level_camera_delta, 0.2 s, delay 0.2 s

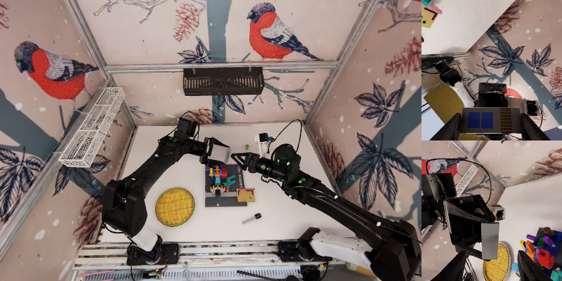R 95 586 403, -81 20 55, 50 73 47, 54. L 46 598 420, 95 32 -5, 25 -63 74, 64. Camera 883, -1 77 64, 100 1 0

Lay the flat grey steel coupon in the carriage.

R481502511495499496499 L500500500500500500459
